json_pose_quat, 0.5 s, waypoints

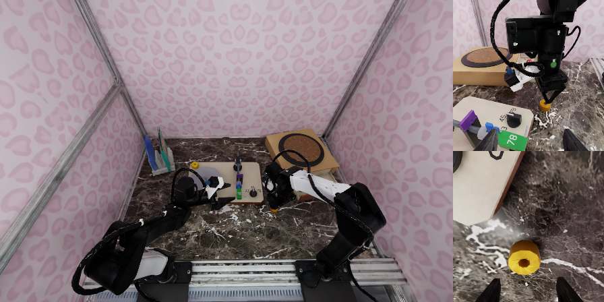R 260 -166 58, 1 1 -100, 48 -88 0, 50. L 250 51 199, 25 -96 -13, -97 -26 -1, 58. Camera -115 61 888, 65 0 -76, -1 -100 -1
{"right": {"position": [0.260, -0.166, 0.058], "rotation": [0.001, -0.969, -0.245, -0.008], "gripper": 0.050}, "left": {"position": [0.250, 0.051, 0.199], "rotation": [0.400, 0.595, -0.461, 0.523], "gripper": 0.058}}

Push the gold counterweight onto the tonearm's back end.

{"right": {"position": [0.255, -0.163, 0.055], "rotation": [0.001, -0.981, -0.196, -0.002]}}
